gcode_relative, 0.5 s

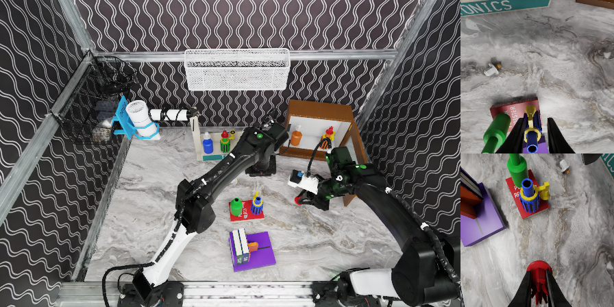R 265 -184 155, 16 51 -84, 95 -30 -1, 16. L 367 -52 159, 24 -10 -96, -6 -99 9, 26. Camera -122 51 888, 62 1 -78, 0 -100 -1

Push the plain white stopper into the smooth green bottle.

T1 G91 G1 X0.0 Y0.0 Z0.0 A0.0 B0.0 C0.0 S0.0
T2 G91 G1 X40.2 Y9.8 Z-1.1 A-5.6 B-15.3 C-11.3 S26.4
